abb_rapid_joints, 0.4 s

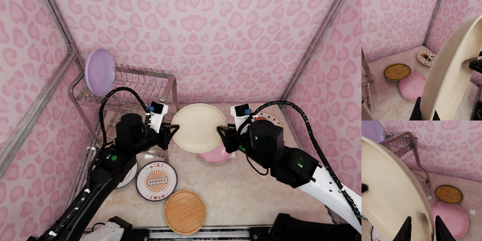R joints 47 63 72 -31 17 17, 276 -79 373, 81 46 -36, 43 -89 -17, 29. L joints -26 61 64 -20 24 -10, 292 86 363, 61 -75 -27, -69 -66 29, 9. Camera -116 64 895, 64 0 -77, -1 -100 -1
T_ROB_R: MoveAbsJ [47.4,62.9,72.5,-30.6,17.0,16.6], vmax, fine, tool0;
T_ROB_R: g_MoveTo 29.2;
T_ROB_L: MoveAbsJ [-25.6,61.4,64.4,-19.5,24.4,-9.8], vmax, fine, tool0;
T_ROB_L: g_MoveTo 8.5;

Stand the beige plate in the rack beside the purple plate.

T_ROB_R: MoveAbsJ [50.2,54.8,73.5,-40.1,19.9,17.4], vmax, fine, tool0;
T_ROB_R: g_MoveTo 30.5;
T_ROB_L: MoveAbsJ [-25.6,61.1,64.6,-19.8,23.8,-9.8], vmax, fine, tool0;
T_ROB_L: g_MoveTo 0.0;
